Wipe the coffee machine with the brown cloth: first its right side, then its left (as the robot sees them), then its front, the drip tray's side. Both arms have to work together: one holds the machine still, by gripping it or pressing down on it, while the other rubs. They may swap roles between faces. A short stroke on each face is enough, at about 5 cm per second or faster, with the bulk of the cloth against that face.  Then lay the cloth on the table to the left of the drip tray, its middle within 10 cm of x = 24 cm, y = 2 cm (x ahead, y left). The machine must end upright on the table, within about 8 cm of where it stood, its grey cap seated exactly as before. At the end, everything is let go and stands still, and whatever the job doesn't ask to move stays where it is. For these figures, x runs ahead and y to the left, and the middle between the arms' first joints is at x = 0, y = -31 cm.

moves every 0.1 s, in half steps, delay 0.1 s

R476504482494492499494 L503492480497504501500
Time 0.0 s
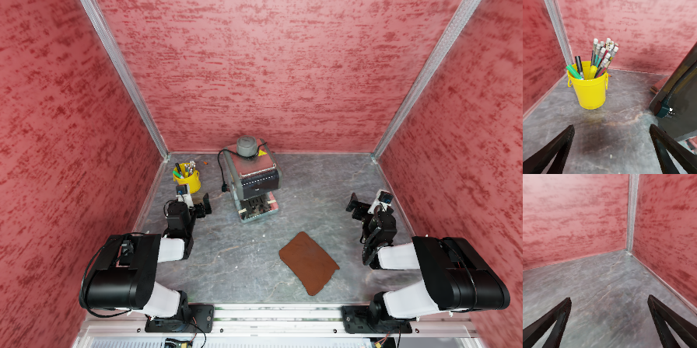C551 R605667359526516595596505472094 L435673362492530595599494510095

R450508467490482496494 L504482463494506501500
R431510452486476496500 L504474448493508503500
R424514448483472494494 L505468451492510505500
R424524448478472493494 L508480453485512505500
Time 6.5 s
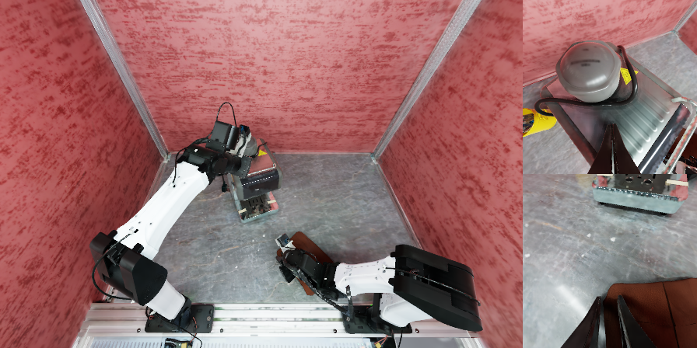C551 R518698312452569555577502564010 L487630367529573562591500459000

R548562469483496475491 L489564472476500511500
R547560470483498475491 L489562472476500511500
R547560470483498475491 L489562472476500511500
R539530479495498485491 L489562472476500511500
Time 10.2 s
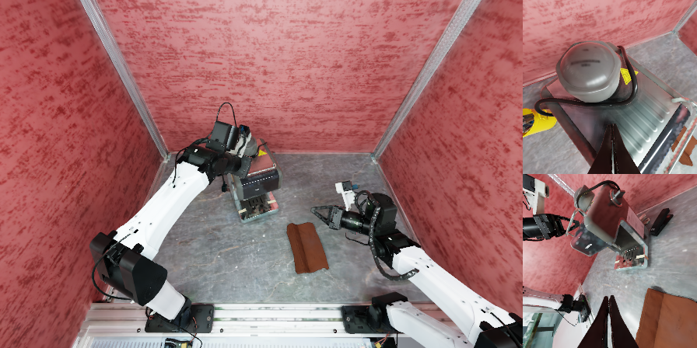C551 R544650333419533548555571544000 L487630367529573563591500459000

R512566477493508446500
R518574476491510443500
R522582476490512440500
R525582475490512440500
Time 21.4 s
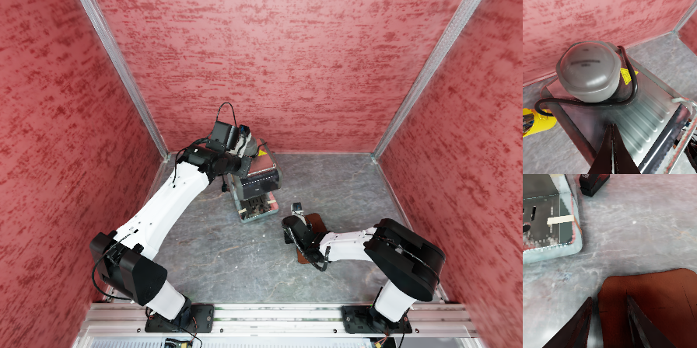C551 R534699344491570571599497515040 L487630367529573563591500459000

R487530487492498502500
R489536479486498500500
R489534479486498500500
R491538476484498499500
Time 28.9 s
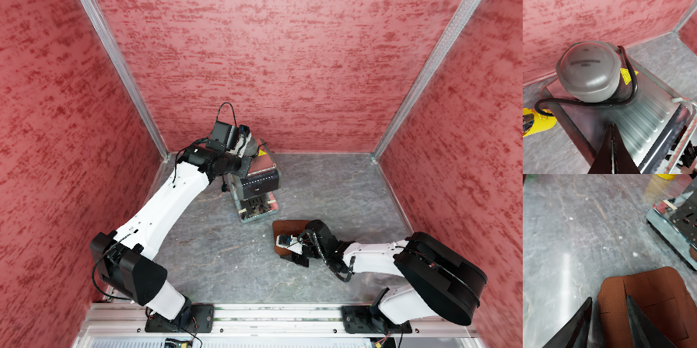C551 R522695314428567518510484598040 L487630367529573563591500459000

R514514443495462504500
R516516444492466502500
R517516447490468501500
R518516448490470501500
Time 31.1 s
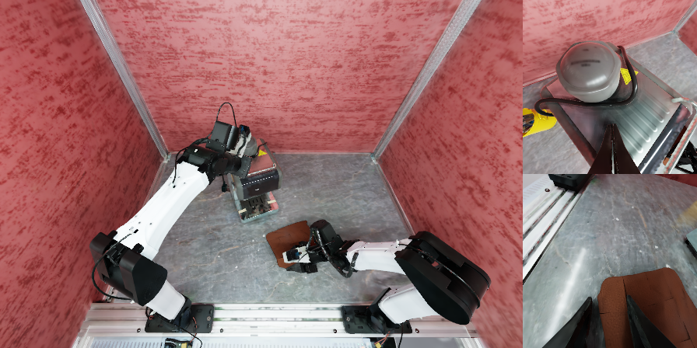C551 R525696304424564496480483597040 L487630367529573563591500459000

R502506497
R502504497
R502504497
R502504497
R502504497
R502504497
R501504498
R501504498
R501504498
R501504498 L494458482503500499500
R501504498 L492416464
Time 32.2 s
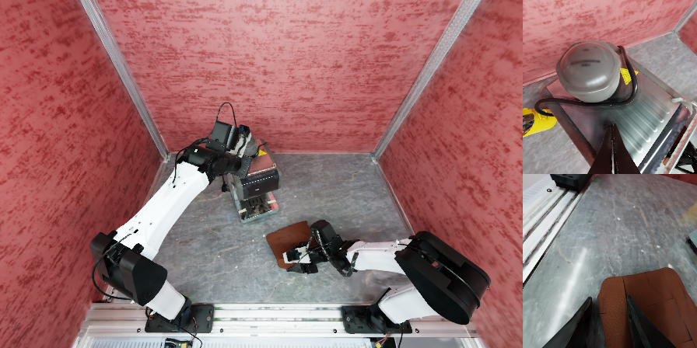C551 R525697304424564495480484597040 L487630367529573562591500459000

R501504498 L498404440507502497500
L508402427511504493500
L512412420515506491500
L513410419517504487500
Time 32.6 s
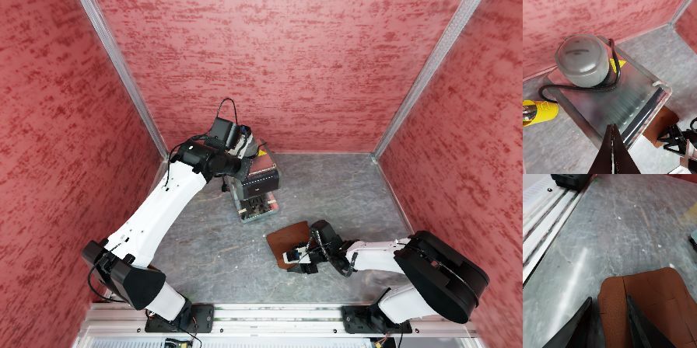C551 R525697304424565495480484597040 L488624355529577557589499455000

L515414420518504486500
L516420421518504486500
L510432450517500487500
L511448452518502486500
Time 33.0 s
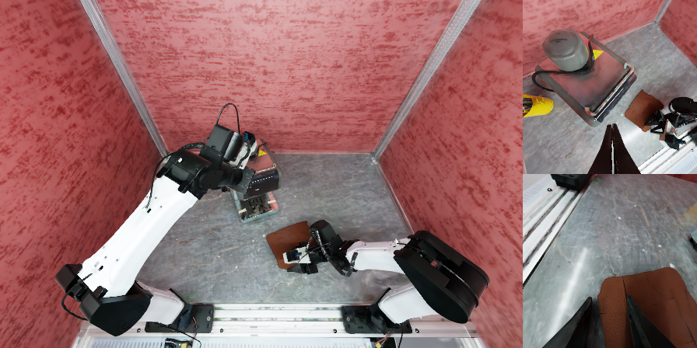C551 R525697304424565495480484597040 L492618341534576556587498450000

L513464449517504484500
L521470436516508482500
L527474446519512477500
L527488460519514474500
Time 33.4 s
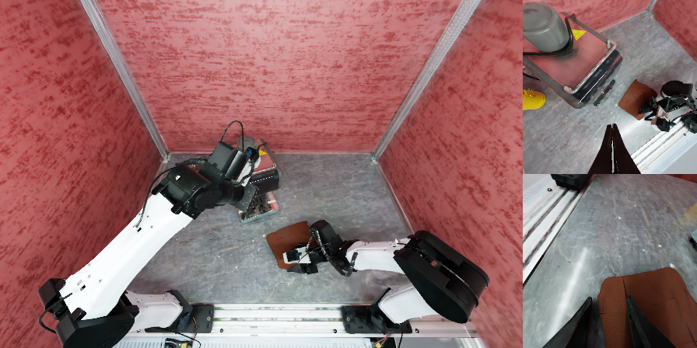C551 R525697304424565495480484597040 L494624329536578550584497445000

L529502473518514471500
L531480491520512472500
L539478494521514470500
L542480493521516466500
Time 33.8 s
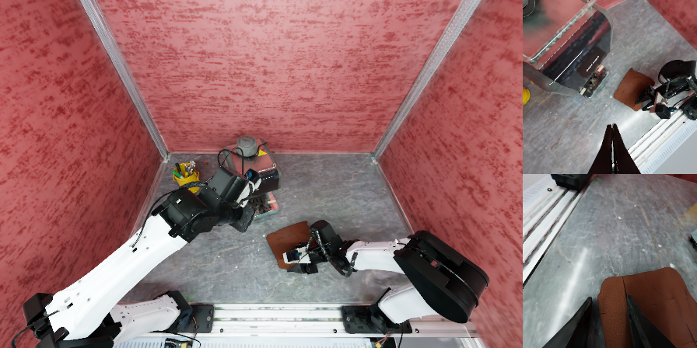C551 R525697304424565495480484597040 L494634323540579546581494441000

L542500481518520467500
L538478493519516469500
L544474497520518468500
L548480499521520466500
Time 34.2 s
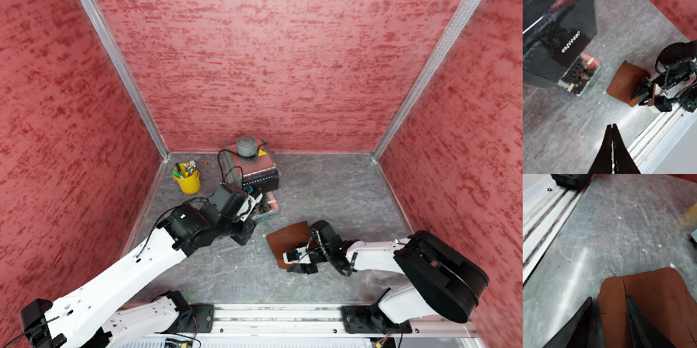C551 R525697304424565495480484597040 L495644318546579540576488437000

L547504489519524469500
L543482499521520470500
L548480511521522470500
L551484520520522468500
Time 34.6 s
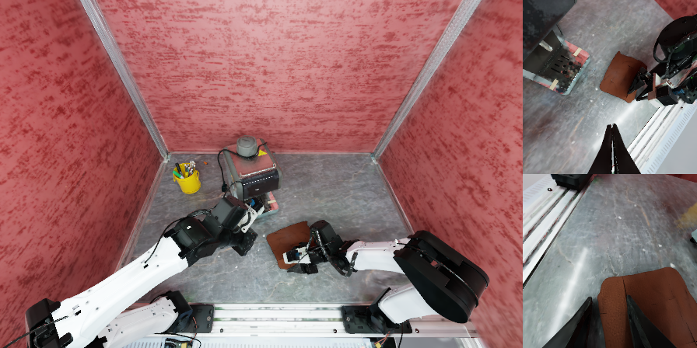C551 R525697303424565495480484597040 L497655313551579533571484431000

L552508518516526470500
L545490523517520473500
L547490534517520473500
L551494543518522471500
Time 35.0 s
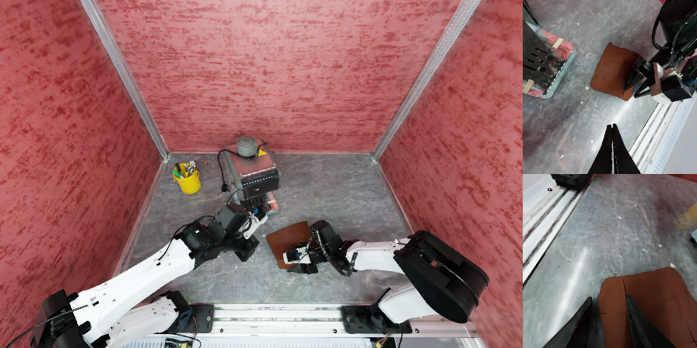C551 R525697303424565495480484597040 L500665311556579525564479426000

L551516546514524473500
L545498542516520475500
L548494544519520474500
L550494548520522472500
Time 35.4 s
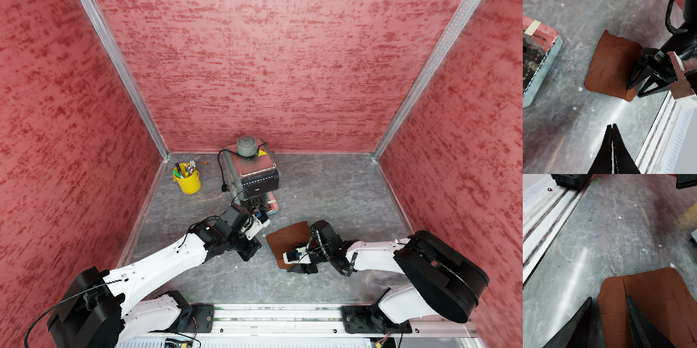C551 R525697303424565495480484597040 L502675313559579516558473423000

L549512549517524473500
L544504544516520475500
L544490544519520474500
L546478547521518473500
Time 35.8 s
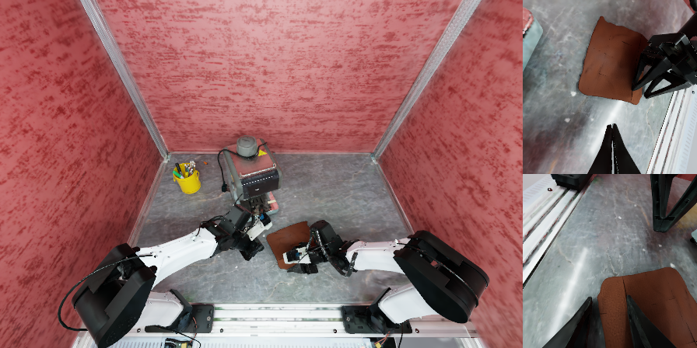C551 R525697303424565495480484597040 L504685314561579508551468420000

L543480548520516475500
L540480546519514477500
L538472545521512478500
L538468545521510478500
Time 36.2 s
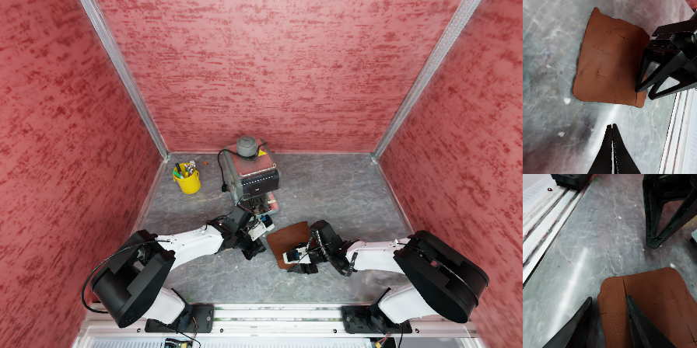C551 R525697303424565495480484597040 L505691315563578503546465418000

L535466546521510478500
L534466547521508478500
L534466547520508479500
L534466547520508479500
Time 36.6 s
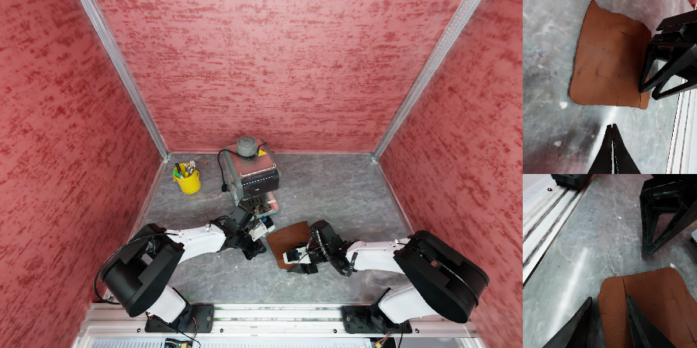C551 R525697303424565495480484597040 L506694316564577500544464417000

L535460546520508479500
L534452547523506479500
L534446547524504477500
L534446547523504479500
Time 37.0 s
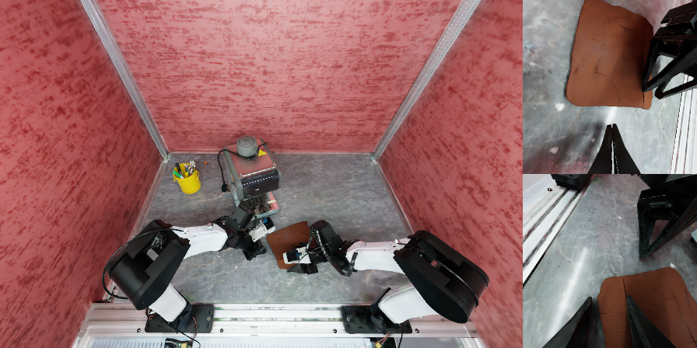C551 R525697303424565495480484597040 L506695315564577499542464417000

L533448546523504479500
L531450545522504480500
L531448545522502480500
L531450545522502480500
L531450545522502480500
L531450545522502480500
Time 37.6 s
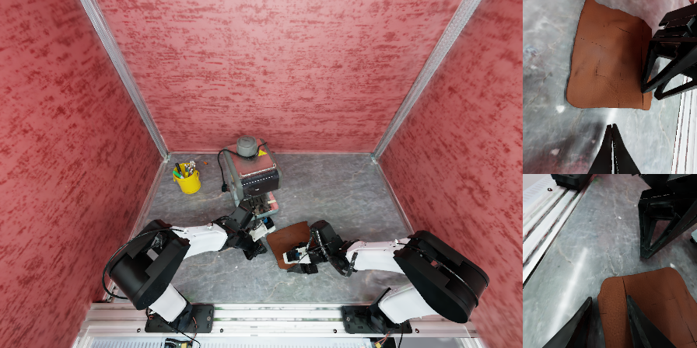C551 R525697304424565495480484597040 L506695316564576499542464416000

L529450544522502480500
L529450544521502482500
L527454540518502483500
L524458536517502484500
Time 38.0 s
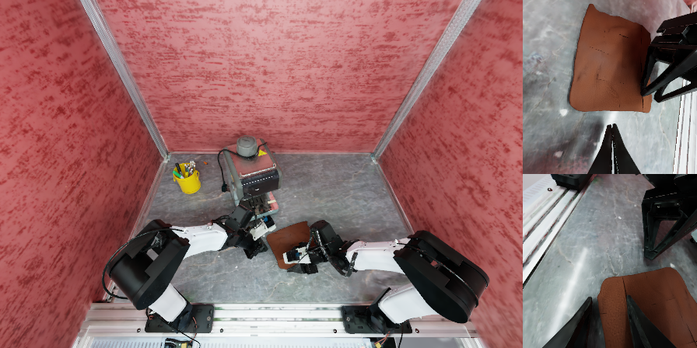C551 R525697304424565495480484597040 L507694317566575501541465416000

L522460533517502484500
L522462533516502486500
L520462532516502486500
L521462530516502486500
L521462530516502486500
L521462530516502486500
L520462532516502486500
L521462530516502486500
L518466528515502488500
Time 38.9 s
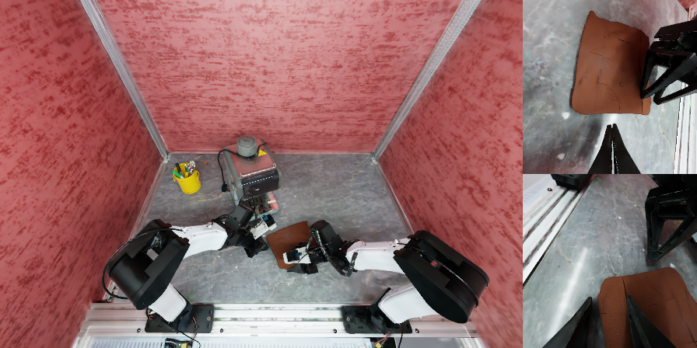C551 R525697304424565495480484597040 L508693318567574502540466415000

L516470524512502489500
L515470521512502489500
L515470521511502490500
L515472521511502490500
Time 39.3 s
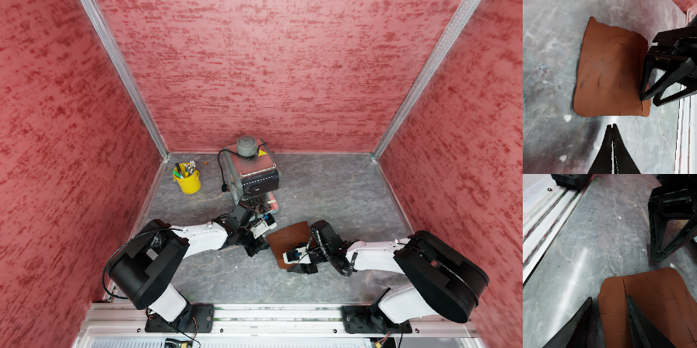C551 R525697304424565495480484597040 L508692319568574502540466415000

L515472521511502490500
L513472520511502490500
L513474520511502490500
L527480524514502490500
L541486525516502489500
L548496525517500487500
L551504524515500488500
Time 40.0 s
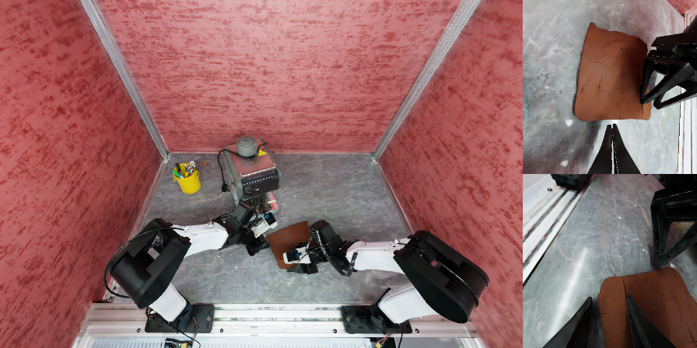C551 R525697304424565495480484597040 L511693319569572503538467414000

L539508524514498490500
L527512521511496493500
L514516511507498497500
L507520500501498498500
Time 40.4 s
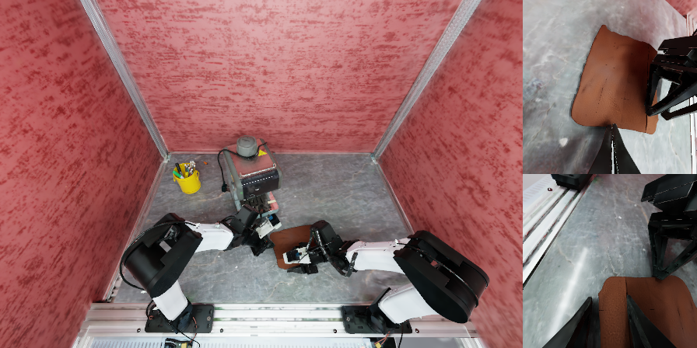C551 R525697303424565495480484597040 L514696321570571505538468413000

L496522491495498504500
L488528481489498510500
L480536471484500514500
L472546461478500520500
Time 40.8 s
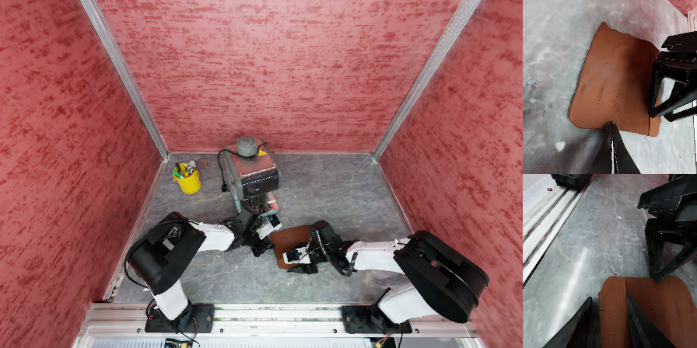C551 R525697303424565495480484597040 L514697321571571505538468413000

L474544463479500518500
L476542466481500516500
L478540467483500516500
L479538470483500516500
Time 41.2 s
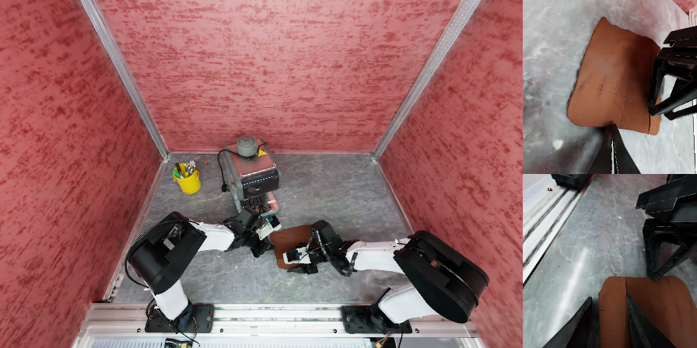C551 R525697303424565495480484597040 L514698320570572503538467414000

R501486503 L480536471484500514500
R504472505 L480536471484500514500
R505460508 L480536471484500514500
R504450509 L479536473486498515500
R502462504 L479536473486498515500
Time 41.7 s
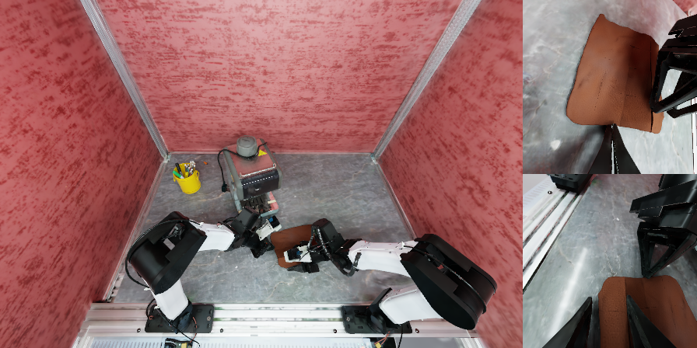C551 R526693305424565496481483597040 L514698320570571502538466414000

R503468499 L478536475486498515500
R503470495 L478536475486498515500
R503466499 L479536473486498515500
R500468500 L479536473486498515500
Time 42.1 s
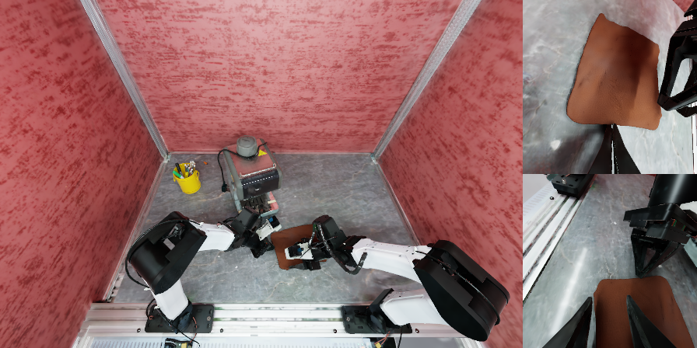C551 R526690305425566496481484597040 L514698320570571502538466414000

R500472500 L479536473486498515500
R499474497 L479536473486498515500
R498468499 L478536475486498515500
R497464501 L478534475486498515500
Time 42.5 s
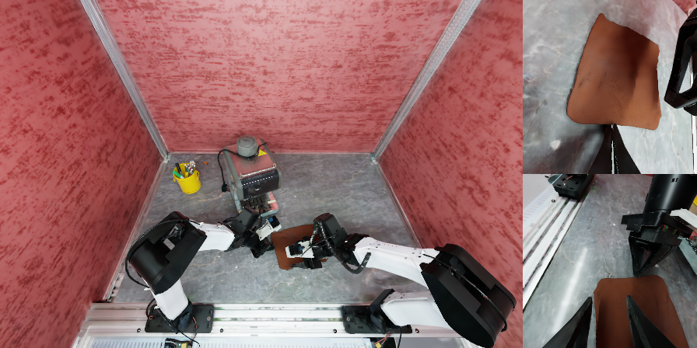C551 R527688305425566495481485597040 L514698320570571502538466414000

R497466501 L480534476486498515500
R498472499 L478536475486498515500
R498478499 L478536475486498515500
R497482498 L478534475486498515500
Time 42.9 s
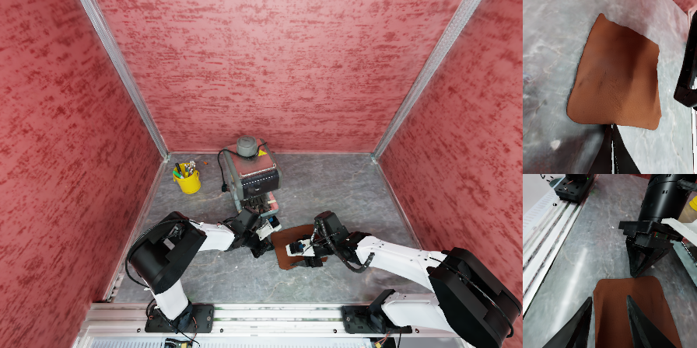C551 R527686306425566495481485597040 L514698320570571502538466414000

R496482500 L480534476486498515500
R496480500501498506500 L478536475486498515500
R496480500501498506500 L478536475486498515500
R496480500501498506500 L478536475486498515500
R496482500501498506500 L478534475486498515500
R496482500 L478536475486498515500
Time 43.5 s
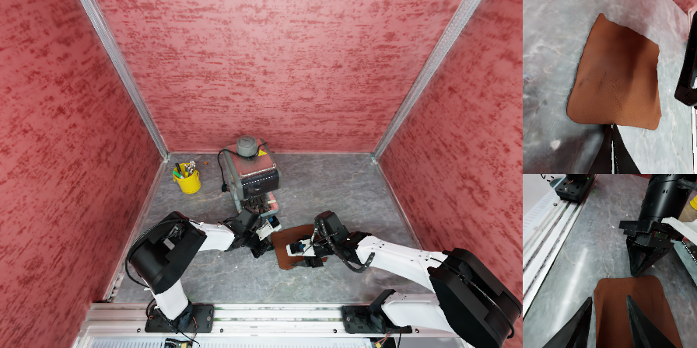C551 R527686306425566495481485597040 L514698320570571502538466414000

R496484500 L478534475486498515500
R496488500 L478536475486498515500
R496488500 L478534475486498515500
R496488500 L478534475486498515500
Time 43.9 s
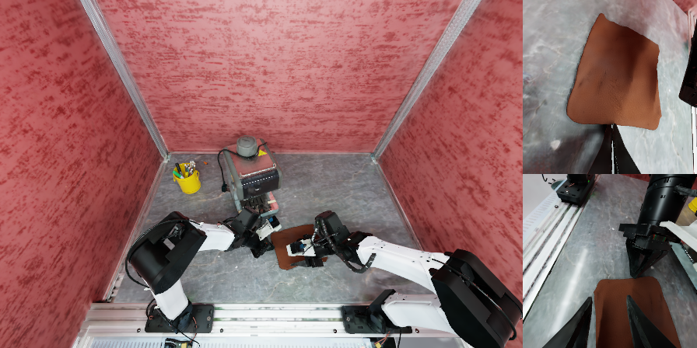C551 R527685306424565495481485597040 L514698320570571502538466414000

R497490501 L478536475486498515500
R497490501 L478536475486498515500
R497492501 L478534475486498515500
R497492501 L478534475486498515500
R496490502 L478534475486498515500
R496492502 L478534475486498515500
R496492502 L478536475486498515500
R497492501 L478536475486498515500
R497492501 L478534475486498515500
R497492501 L479536473486498515500
R497492501 L478536475486498515500
R497492501 L478536475486498515500
R497492501 L483506482492500509500
R497494501 L486476489496500502500
L486472489
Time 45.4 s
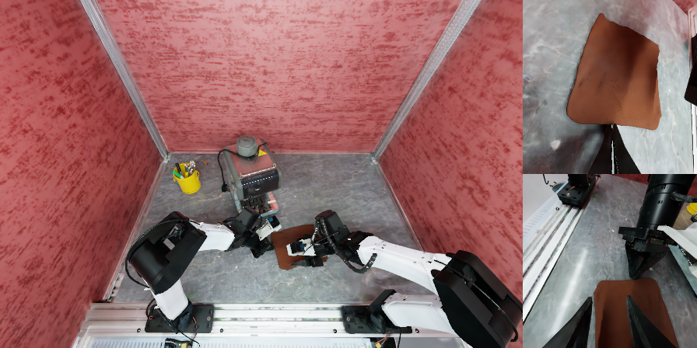C551 R527684306424565495480484597040 L513698319569572501538465415000

L478446491506494499500
L479420496516490493500
L476402501521486489500
L476394509524482489500
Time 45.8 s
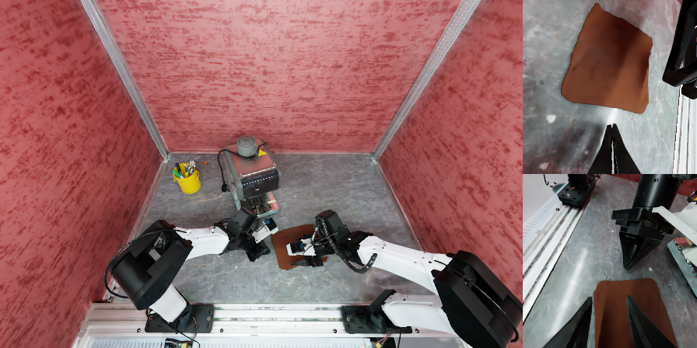C551 R527684306424565495480484597040 L509691314568573503540466415000

L471400505522480490500
L466406502519478493500
L470404503517476496500
L475404506514474500500
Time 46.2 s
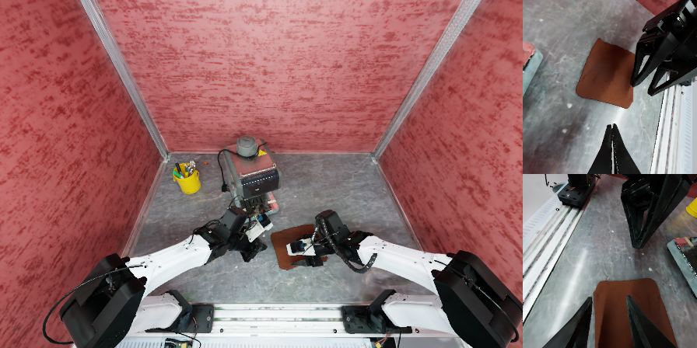C551 R527684306424564495480484597040 L505676313570569515546472416000

L480402506513474501500
R500498504497510501500 L489390510513474501500
R499496509497522501500 L494382510514474500500
R500496512497530501500 L493384512514474500500
